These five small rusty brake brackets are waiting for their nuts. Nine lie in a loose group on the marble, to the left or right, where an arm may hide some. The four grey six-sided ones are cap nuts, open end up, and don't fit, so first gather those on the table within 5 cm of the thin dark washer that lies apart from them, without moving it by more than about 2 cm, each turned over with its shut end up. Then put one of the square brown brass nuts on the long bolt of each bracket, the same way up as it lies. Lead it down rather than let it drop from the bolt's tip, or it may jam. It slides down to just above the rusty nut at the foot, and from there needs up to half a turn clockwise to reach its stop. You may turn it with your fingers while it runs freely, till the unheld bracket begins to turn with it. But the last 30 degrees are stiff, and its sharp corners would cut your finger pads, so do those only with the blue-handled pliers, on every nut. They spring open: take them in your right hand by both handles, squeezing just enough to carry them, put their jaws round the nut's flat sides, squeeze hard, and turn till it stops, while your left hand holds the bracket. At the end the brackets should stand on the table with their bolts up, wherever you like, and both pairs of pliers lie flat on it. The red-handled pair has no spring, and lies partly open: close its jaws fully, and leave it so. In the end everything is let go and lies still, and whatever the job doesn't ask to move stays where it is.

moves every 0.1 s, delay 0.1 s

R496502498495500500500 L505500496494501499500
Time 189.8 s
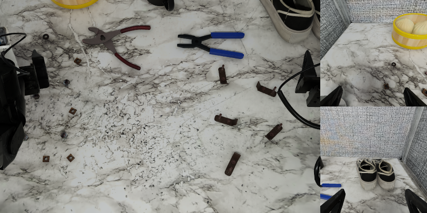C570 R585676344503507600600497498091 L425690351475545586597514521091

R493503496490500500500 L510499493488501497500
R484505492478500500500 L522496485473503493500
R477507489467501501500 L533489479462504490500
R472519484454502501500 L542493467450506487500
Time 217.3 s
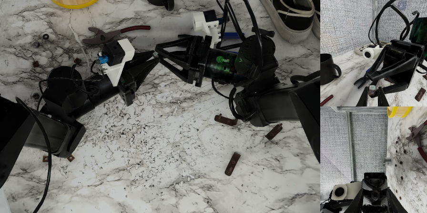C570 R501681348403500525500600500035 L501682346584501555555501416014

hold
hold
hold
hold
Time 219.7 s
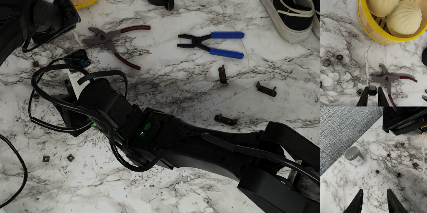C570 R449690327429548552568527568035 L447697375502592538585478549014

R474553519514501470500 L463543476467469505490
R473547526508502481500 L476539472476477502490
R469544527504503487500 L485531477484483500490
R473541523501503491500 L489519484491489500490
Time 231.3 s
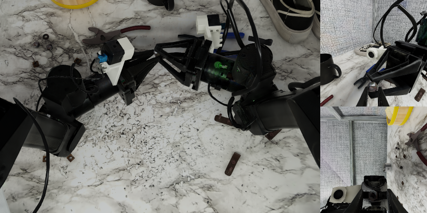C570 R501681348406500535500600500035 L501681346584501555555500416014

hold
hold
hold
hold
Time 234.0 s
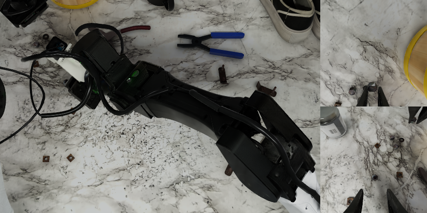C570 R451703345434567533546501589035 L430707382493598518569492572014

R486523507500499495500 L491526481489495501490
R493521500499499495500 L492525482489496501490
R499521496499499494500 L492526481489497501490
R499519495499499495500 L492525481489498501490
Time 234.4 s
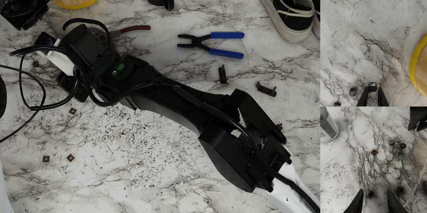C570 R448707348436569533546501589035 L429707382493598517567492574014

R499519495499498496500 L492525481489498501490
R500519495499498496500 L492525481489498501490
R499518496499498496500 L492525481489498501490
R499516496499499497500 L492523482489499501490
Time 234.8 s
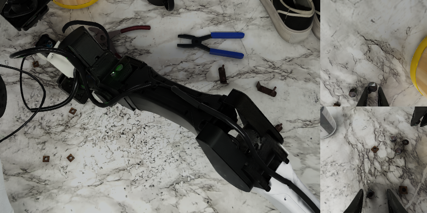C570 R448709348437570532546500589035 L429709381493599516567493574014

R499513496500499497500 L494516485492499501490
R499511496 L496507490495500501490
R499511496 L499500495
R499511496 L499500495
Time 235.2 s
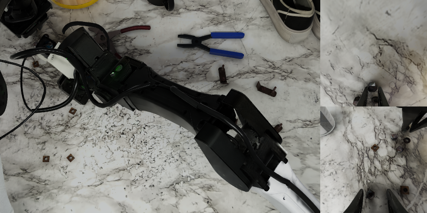C570 R448710348437571532546500589035 L428713379493599510566497575014

R499511496 L499500495
R499510496 L499500495
R500508497 L499500495
R500503499 L499500495
L499500495
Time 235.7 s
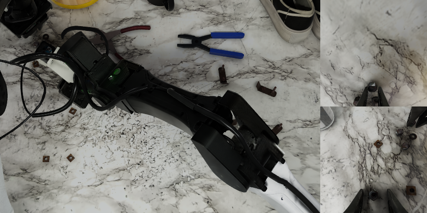C570 R448713346438572531545500589035 L428713379492599510566497575014

L499500495
L499500496
L499500496
L499500496
L500500496
L500500496
L500500496
L500500496
L500500496
R500500501500500500465 L500500496499500500514
R500500501500500500465 L500500497499500500514
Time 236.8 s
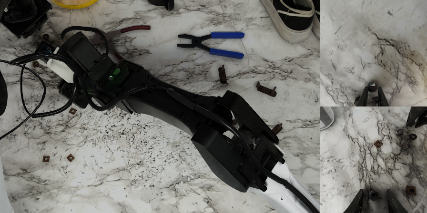C570 R448713347438572531545499589015 L427713379492599509566498575015

R500500501500500500486 L500500497499500500512
R501501500500500500488 L501496504
R501502500499500500488 L501496505
R501502500499500500488 L501496505
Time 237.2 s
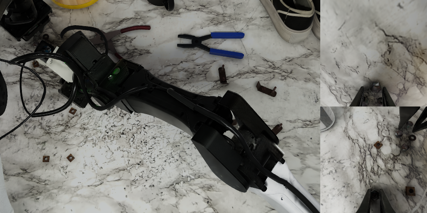C570 R448712347438572531545499589012 L427714377491599507566501575027

L501496505
L501496505
L501496505
L501496505
L501496505
L501496504
L501496505
L501496504
L501496504
R501495499 L501489504
R502490498 L501482504
R515481489 L506467501505503498500
R528470480 L511456496507506497500
R548464469499501502490 L529455485517517494519
R556457465498502506490 L544455477527526491519
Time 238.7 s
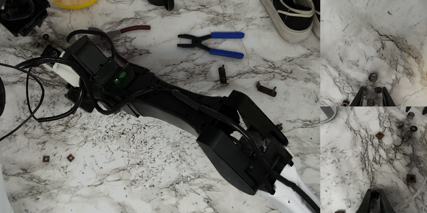C570 R457712340442576529545500589013 L428706375494599512568495573035

R548450479493509519490 L559462475538535489511
R538446496488516531490 L571464491548542487500
R528446514480522542490 L576467501555546488500
R524448519474524548490 L576466504557547489500
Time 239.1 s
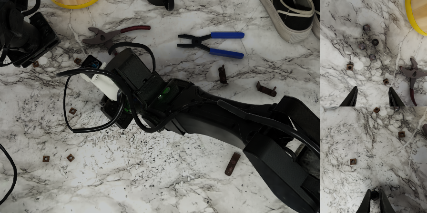C570 R475706334435571528555519581012 L444700358514591539586470541046

R521446520469522552490 L575462502560546491500
R520441518467519555490 L575455500562546491500
R523434517465514556490 L575450496564545493500
R526429517464510556490 L575445493566545494500
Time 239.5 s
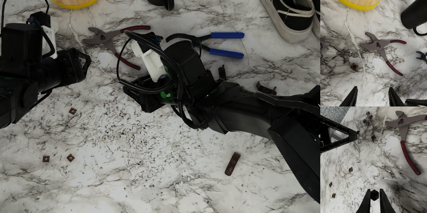C570 R487703341417548528555568548012 L464699350543565562588455486046

R530428516463504553490 L575442488569543495500
R533432513463498550490 L574440483571541495500
R528448506469493539490 L567447482565536495500
R522463498475490529490 L562451479560532495500
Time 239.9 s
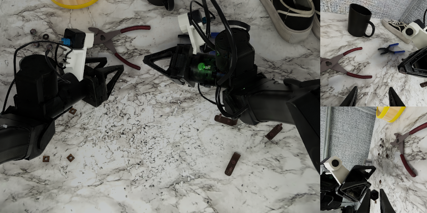C570 R498687350405513527517598512012 L483693346570530565571472436046

R510472491485491519490 L550453486548523495500
R503477489494493512490 L537456493536515495500
R500483490499495507490 L528461501525509496500
R500488492501497504490 L524471505518505497500
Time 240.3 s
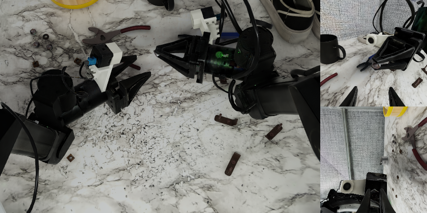C570 R501683349402502520502600499012 L496685345582508557558494418046

R501492494502498503490 L519483503511504498500
R501493495502499502490 L515492501507503499500
R501495496 L509494500506502499500
R501497497 L507495499505502499500
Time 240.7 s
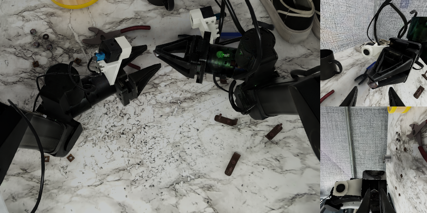C570 R501681348402500519500600499013 L500682346583504555555498417046

R501497499 L506495497505501499500
R500497500 L506495497505501499500
R500497500 L506495497505502499500
R500497500 L505495497505502499500
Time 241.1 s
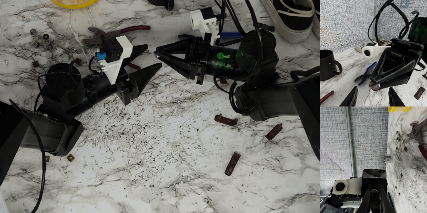C570 R501681348402500519500600499013 L500682346583504555555498417046

R500497500 L504495498504501499500
R500497500 L503494498504501499500
R500497500 L502495499
R500497500 L501497500
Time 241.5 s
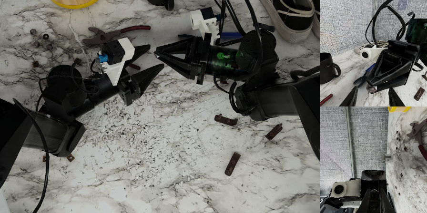C570 R501681348402500519500600499013 L501681346584501554554501416046

R500497500
R500497500
R500497500
R500498501
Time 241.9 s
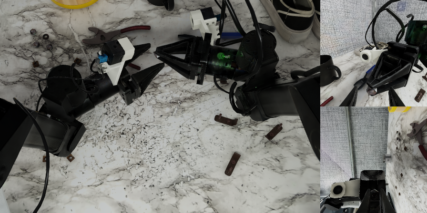C570 R501681348402500519500600500013 L501680346584501554554501416046

hold
hold
hold
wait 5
L500502500499500500460
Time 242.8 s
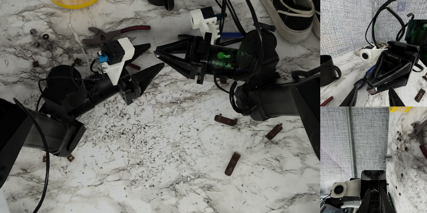C570 R501681348402500519500600500013 L501680346584501554554501416046

L500503500499500500460
L500503500499500500480
L500503500499500500493
L500502500499500500493
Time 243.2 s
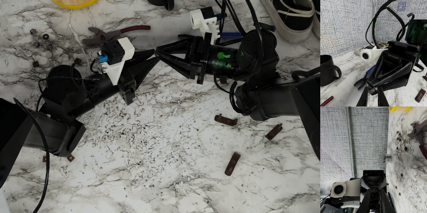C570 R501681348402500519500600500013 L501681346584501555554501416014

L500502500499500500493
L500502500
L500502500
R500499500500500500524
R500499500501500500524
R500499500501500500519
hold
L499498500
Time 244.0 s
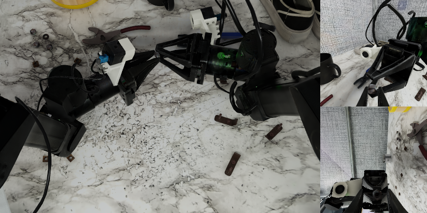C570 R501681348402500519500600500035 L501682346584502554554501416014

L500497500
L500498500
L500498500
L500498500
L500498500
L500498500
L494498497
L489498494
L476501494493496500490
L465502494486492500490
R504501501503502495500 L455502506473483500490
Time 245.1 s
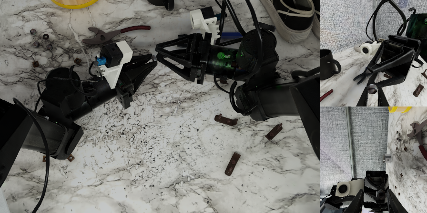C570 R501681348402500519500600500035 L497683345582506557557496418014

R508504502507504490500 L452508517462477500490
R519510504516508476500 L450521524452471501490
R528520505522513464500 L447533529445467502490
R537533507525511451500 L444541529441463504490
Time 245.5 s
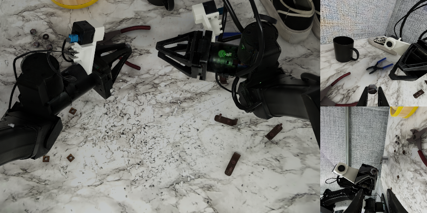C570 R503676349404510524515597517035 L484679353568525569574472438014

R542546506524507442500 L441545525440461505490
R543556505520498436500 L438545520441458507490
R545558502517491433500 L436548516442457509490
R546555496512480433500 L434554512442455512490
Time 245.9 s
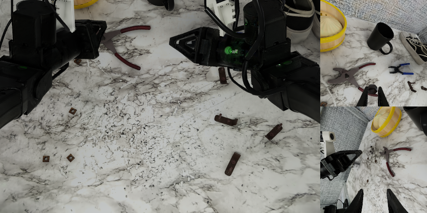C570 R512680354421547538560568541035 L469683368540561569589456488014

R548552491508473433500 L431554507443454515490
R547552487501465435500 L432550501446455517490
R547559482495461436500 L433546496449456518490
R548559477488455439500 L444548486455461513490
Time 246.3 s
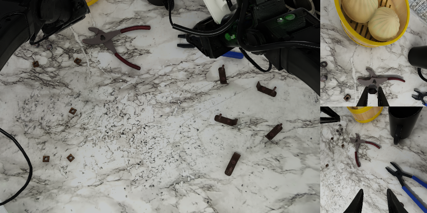C570 R522684359450580534573518566035 L453693381506590543586473543014

R547553473483451442500 L455551477461466509490
R543548472481454451500 L469550467469474504490
R541547470481460458500 L480544469477480502490
R535548468482472469500 L487532474484487501490
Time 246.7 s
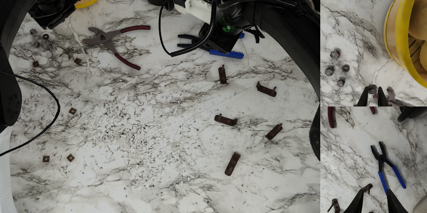C570 R531694360483597515542493591035 L444707380494598516572493569014

R528547473485482479500 L491523483490491501490
R518541479488490487500 L491517488493494501490
R512540482490495491500 L492515489494496501490
R509537485491498493500 L491515488494497501490
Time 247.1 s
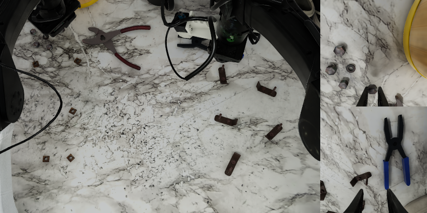C570 R536701356496600508527494596035 L444710378494599513568495573014

R507534486492499495500 L491515488493497502490
R505529486492500495500 L492514488493497502514
R505525486492500496500 L492512489494497501514
R505522486492501496500 L492512490494498501512
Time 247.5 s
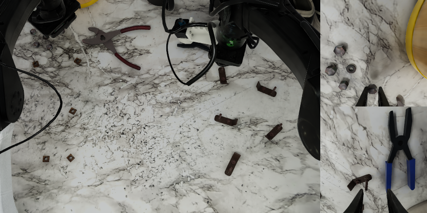C570 R537704357497600508526493596035 L444711378493599513567495574026

R505523485491501496500 L493511490495498501500
R506523484491501495500 L494509490495499501500
R506523484491501495500 L497506492496499501500
R505520485491501496500 L499502496
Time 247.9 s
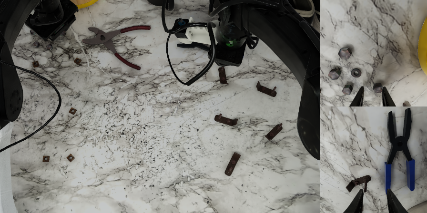C570 R537706356498600506526494596035 L442713376493599510566498575027

R503513489494500497500 L499502497
R502505492496500498500 L500495496
R501499495 L501489495
R501498498 L510482485497497498517
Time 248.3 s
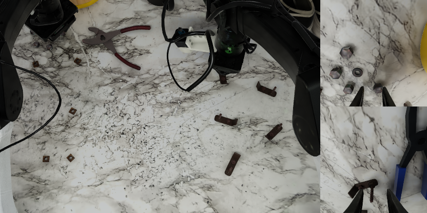C570 R538710353500600501526499597035 L442713375493599508565499576027

L519475476497494496517
R500498501 L530478466498490493510
R500498502 L541481458498488490500
R499498502 L540487467501490490500
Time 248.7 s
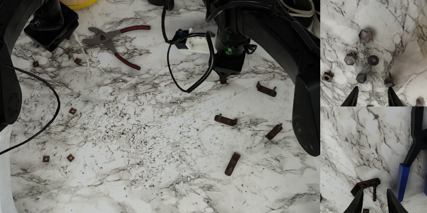C570 R538710352501600500526500597035 L446713363494600497559506581044

R499498502 L533492486506492491500
R499498502 L521494502509494493500
R499498502 L514493509510496494500
R499498502 L512494510507498495500
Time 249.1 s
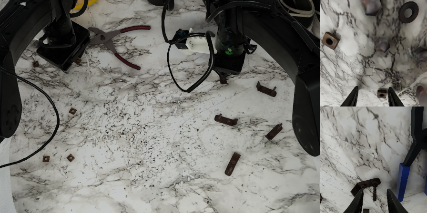C570 R538710352501600500526500597035 L451714357497600496553505585044

R499498502 L512496509506500496500
R499499502 L511497509505501496500
L510499506504501496500
L510500504503501497500
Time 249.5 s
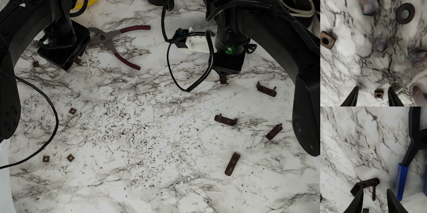C570 R538710353500600500526500597035 L451715358498600498552503585044

L509500503502501497500
L509500503502501497500
L509500504502501497500
L509500504502501497500
L509500504502501497500
L509500503502501497500
L509500503502501497500
L509500503502501497500
L509500503502501497500
L509498504502501497500
L509497504502501497500
L510494504502501497500
L510491504503501497500
L510490504503501498500
L510489504503501498500
L510489504503501497500
L510489504503501497500
